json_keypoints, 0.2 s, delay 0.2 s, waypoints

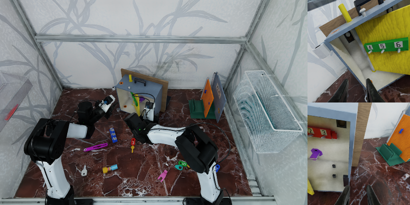R 410 -72 148, 86 -40 -32, -37 -92 15, 23. L 486 154 167, 81 -58 -11, -57 -70 -43, 29. Camera -151 -43 902, 65 -2 -76, -1 -100 2
{"right": {"points": [307.0, -23.9, 186.9, 417.9, -52.0, 144.8, 402.0, -91.7, 151.5]}, "left": {"points": [388.9, 223.6, 181.1, 471.8, 136.8, 157.0, 499.4, 171.0, 177.9]}}

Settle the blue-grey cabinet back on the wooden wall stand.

{"right": {"points": [309.1, -14.9, 210.6, 424.6, -39.5, 180.0, 407.5, -80.3, 180.3]}, "left": {"points": [378.9, 212.5, 189.2, 474.8, 139.0, 169.9, 496.5, 180.8, 177.0]}}
